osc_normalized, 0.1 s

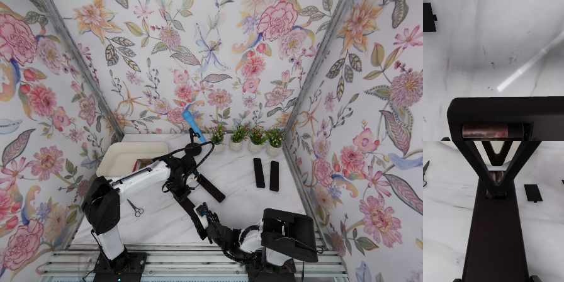R 166 -2 81, 66 66 -35, 70 -71 -2, 47. L 252 83 106, -2 1 -100, -71 -70 1, 58. Camera -112 -68 870, 68 0 -73, 0 -100 0

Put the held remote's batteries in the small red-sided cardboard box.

[0.000, 0.000, 0.000, 0.000, 0.000, 0.000, 0.96, 0.000, 0.000, 0.000, 0.000, 0.000, 0.000, -0.24]
